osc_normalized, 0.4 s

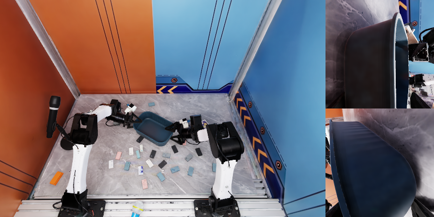R 383 -104 45, 26 87 -42, -24 -36 -90, 82. L 458 88 45, -10 -93 -34, -24 -31 92, 79. Camera -126 -65 872, 65 0 -76, 0 -100 -1

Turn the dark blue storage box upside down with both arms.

[0.007, 0.009, 0.000, 0.000, 0.000, 0.000, -0.76, -0.003, -0.009, 0.000, 0.005, 0.002, -0.007, -0.71]
